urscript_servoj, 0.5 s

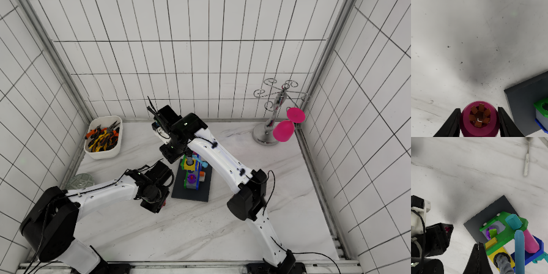R joints 45 129 144 -81 0 0, 353 60 235, 29 30 -91, 71 -70 0, 0. L joints -38 92 55 -42 -3 -102, 246 120 55, 18 -8 -98, 87 -45 20, 41. Camera -126 -65 893, 65 0 -76, 0 -100 -1
servoj([0.7911, 2.2539, 2.5109, -1.4065, -0.0023, 0.0055]) # right
rq_move(255) # right
servoj([-0.6711, 1.6011, 0.9531, -0.7318, -0.0571, -1.7779]) # left
rq_move(143) # left

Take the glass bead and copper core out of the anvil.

servoj([-0.5586, 1.7164, 0.9989, -0.8179, 0.1550, -1.8480]) # left
rq_move(255) # left
